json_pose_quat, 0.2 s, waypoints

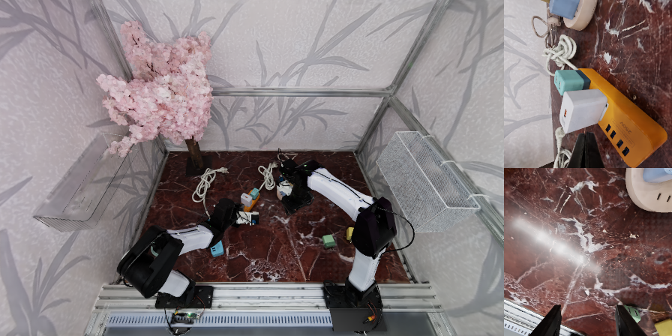R 290 -106 130, -4 5 -100, 54 -84 -6, 50. L 331 106 84, 74 -42 -52, -56 3 -83, 0. Camera -122 64 890, 64 0 -77, 0 -100 0
{"right": {"position": [0.290, -0.106, 0.130], "rotation": [0.029, -0.958, -0.285, 0.011], "gripper": 0.050}, "left": {"position": [0.331, 0.106, 0.084], "rotation": [0.191, -0.530, 0.692, -0.452], "gripper": 0.000}}

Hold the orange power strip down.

{"right": {"position": [0.329, -0.028, 0.145], "rotation": [0.058, -0.919, -0.385, -0.063], "gripper": 0.034}, "left": {"position": [0.331, 0.106, 0.083], "rotation": [0.190, -0.524, 0.695, -0.454]}}
